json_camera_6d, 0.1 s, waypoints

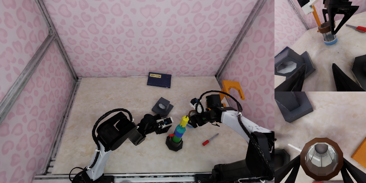R 350 166 890, -22 29 93, 88 -35 31, 89. L 183 180 900, 84 -19 51, 34 91 -23, 65. Camera 871, 0 -63 -78
{"right": {"position": [0.350, 0.166, 0.890], "rotation": [-0.416, -0.892, 0.176, 0.883, -0.349, 0.314], "gripper": 0.089}, "left": {"position": [0.183, 0.180, 0.900], "rotation": [0.422, -0.371, -0.827, 0.343, 0.910, -0.234], "gripper": 0.065}}

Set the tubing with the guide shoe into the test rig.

{"right": {"position": [0.348, 0.148, 0.888], "rotation": [-0.423, -0.901, 0.093, 0.875, -0.380, 0.300], "gripper": 0.090}, "left": {"position": [0.183, 0.180, 0.900], "rotation": [0.417, -0.369, -0.831, 0.351, 0.908, -0.227], "gripper": 0.066}}
